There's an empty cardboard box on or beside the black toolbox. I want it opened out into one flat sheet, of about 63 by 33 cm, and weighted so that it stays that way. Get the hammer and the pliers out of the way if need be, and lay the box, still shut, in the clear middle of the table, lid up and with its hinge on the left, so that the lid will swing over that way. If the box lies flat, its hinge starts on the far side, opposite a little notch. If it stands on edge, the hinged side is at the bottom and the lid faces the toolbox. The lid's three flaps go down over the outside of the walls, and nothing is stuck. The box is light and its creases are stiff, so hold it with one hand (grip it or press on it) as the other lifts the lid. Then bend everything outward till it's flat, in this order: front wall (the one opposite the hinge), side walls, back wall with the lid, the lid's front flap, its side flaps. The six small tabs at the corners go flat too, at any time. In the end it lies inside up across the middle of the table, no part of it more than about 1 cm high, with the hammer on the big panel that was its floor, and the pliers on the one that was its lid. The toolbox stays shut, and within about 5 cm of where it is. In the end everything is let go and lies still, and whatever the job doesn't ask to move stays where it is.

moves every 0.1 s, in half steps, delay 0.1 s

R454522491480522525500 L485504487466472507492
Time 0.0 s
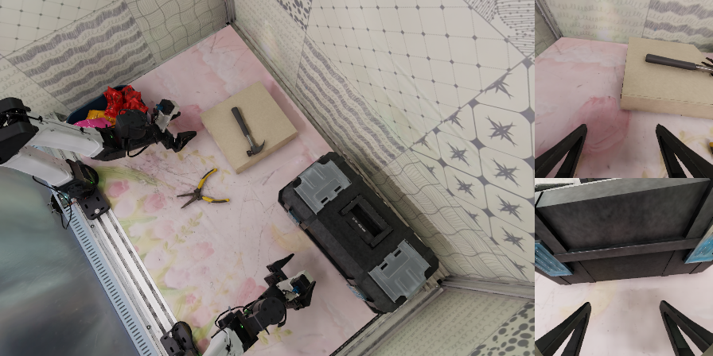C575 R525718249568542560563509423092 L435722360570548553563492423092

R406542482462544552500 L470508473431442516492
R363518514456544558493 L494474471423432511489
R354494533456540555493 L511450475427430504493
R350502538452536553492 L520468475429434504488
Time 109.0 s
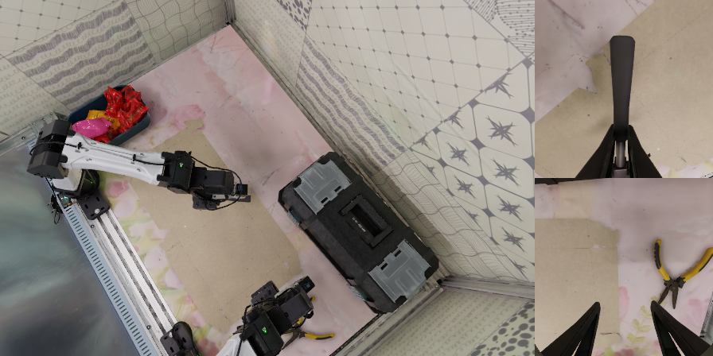C575 R510716225516598511558500419068 L463722296521598498497498400017

R613492381504524493500 L525498358501524501490
R583486429504512490500 L527498357501524501490
R547480472505500488500 L525498358503524500490
R516478506504492490500 L516526399503516500490
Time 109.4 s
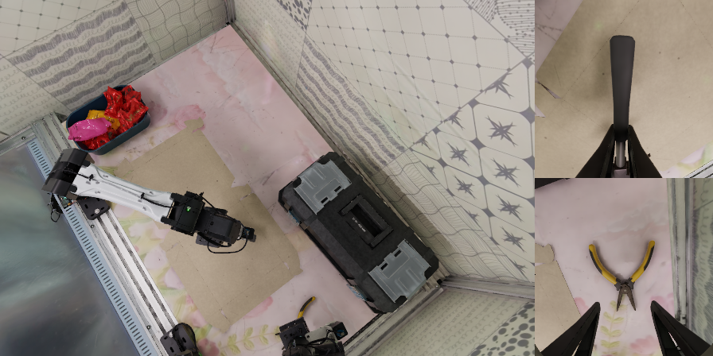C575 R524718205517598508543500410068 L468723271520598494480498402017

R509478514504492490500 L507554442501508501490
R509478511504494490500 L498558485
R509480511504496490500 L502550507
R509480508502498491500 L506528508
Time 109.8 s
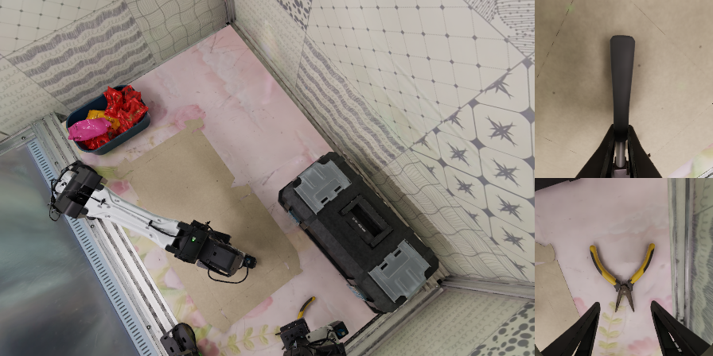C575 R525718206517598509545500411068 L469729258518598493472498404017

R509480505502498491500 L509510505
R507482504501500493500 L509502505
R504488501 L506502505
R501494499 L503502508
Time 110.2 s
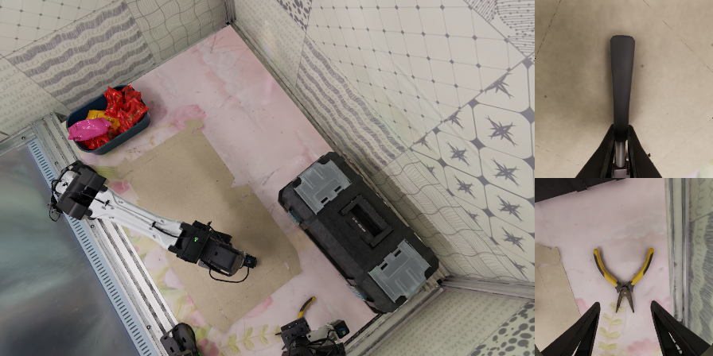C575 R526716207520598510547500412068 L469733258518598493472498404017

R499500499 L502502507
L500502506
hold
hold
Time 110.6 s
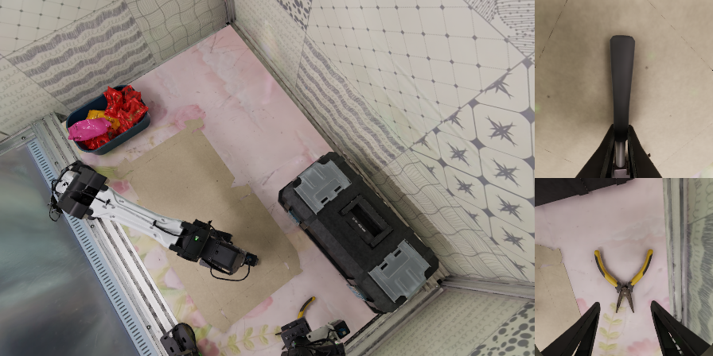C575 R526716207521597511547500412068 L470733259519598493474498404017

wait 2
R496526496 L500500500
R490552493499500504500 L500502500
R484576491497500506500 L500504500
R481590488495500509500 L500506500
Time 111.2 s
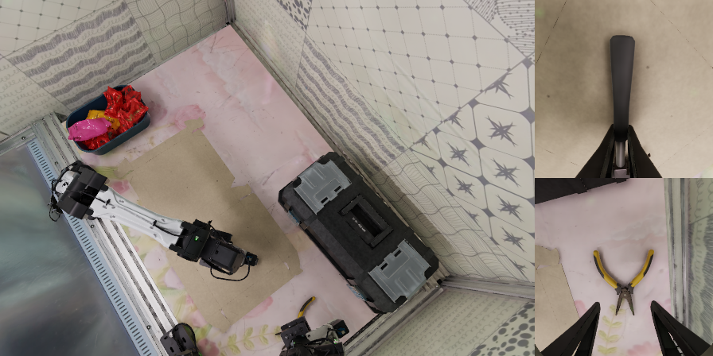C575 R526717207521597511547499412068 L469733259519598494474499403017

R490586491496500507500 L500504500500502500532
R497582492 L500502500500502500532
R500568494 L500502500500502500523
R500556494
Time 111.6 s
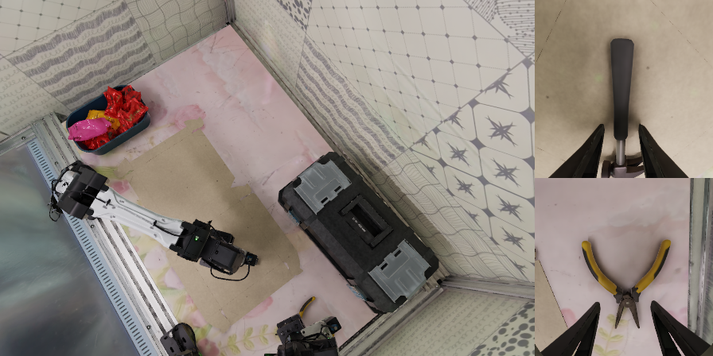C575 R523728206518598510547500412068 L470733259519598493474499403047

R498542493
R495532493 L497504500
R494526492 L497502500
R488526492497500506500 L497504500
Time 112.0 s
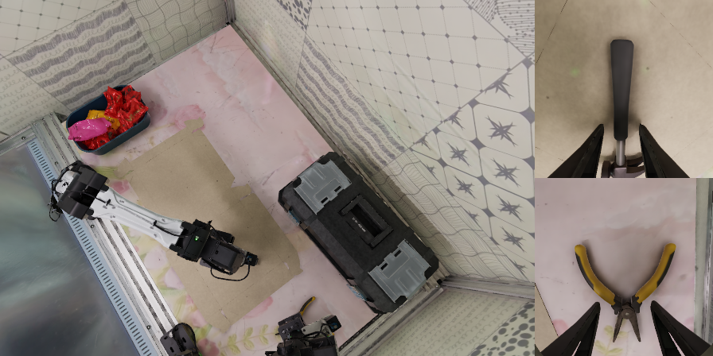C575 R525731207520597510547500412068 L470733259520598493474499403048

R487528491498500509500
R485528489498500509500
R485524492496500507500
R490514493
